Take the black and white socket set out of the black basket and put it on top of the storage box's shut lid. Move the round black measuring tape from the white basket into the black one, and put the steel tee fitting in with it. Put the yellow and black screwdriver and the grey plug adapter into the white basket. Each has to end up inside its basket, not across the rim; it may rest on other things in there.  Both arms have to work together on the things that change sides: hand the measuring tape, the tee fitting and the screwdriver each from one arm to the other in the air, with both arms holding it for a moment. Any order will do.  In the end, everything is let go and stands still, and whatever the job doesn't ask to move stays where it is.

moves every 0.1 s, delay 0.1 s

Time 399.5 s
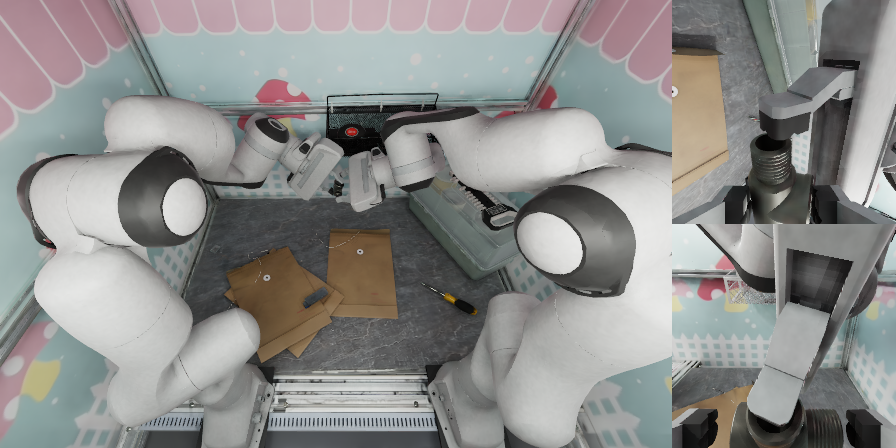C552 R500644394408538500500500600073e577562297 L502641391579549463553415500034e432565306

R502498499
R502498499
R502498499
R502498499
R502498499
R501499498
R501499498
R500499498500500501460
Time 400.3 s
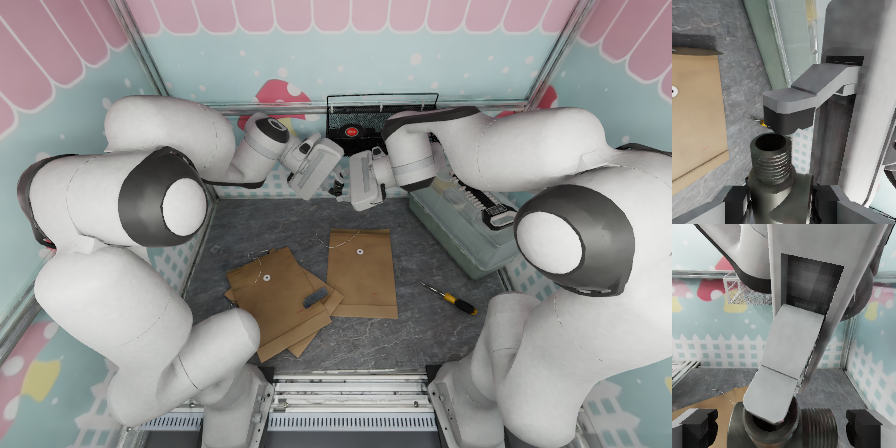C552 R500643394408538500500500600073e577562297 L503641391579549463553415500034e432565306

R500499498500500501460
R500499498500500501460
R500499497500500501460
R500499497500500501460
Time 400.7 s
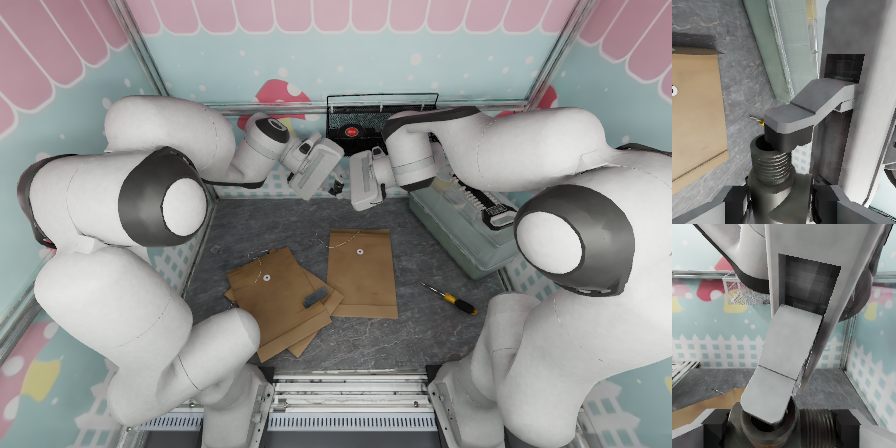C552 R500643394407538500500500600054e577562297 L503641391579549462553415500034e432565306

R500499497500500501460
R500499497
R500499497
R500499498
R500499498
R500499498
R500499498
R500499498
R500499498
R500499498
R499499498
R499499498
R499499499
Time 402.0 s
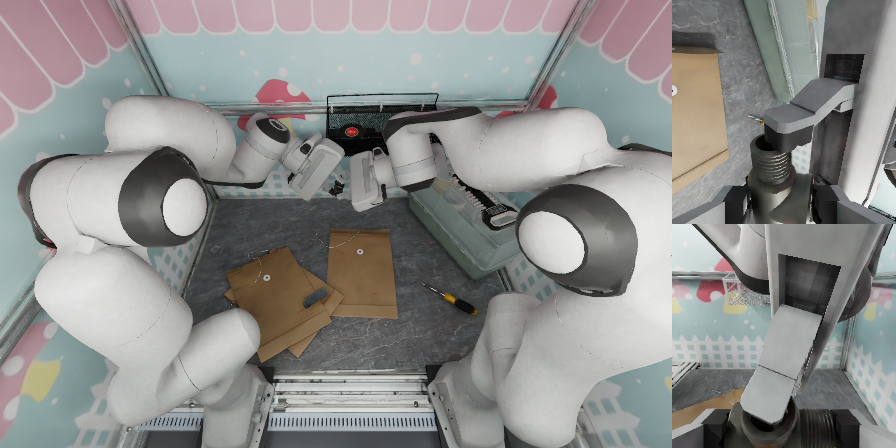C552 R500643394407537501501500600054e578562297 L503642391578549462553415500034e432565306

R499499499
R499499499 L499500502500499500516
R499499499 L499500502500499500516
R499499499 L499500502500499500516
hold
R502501503 L501499497
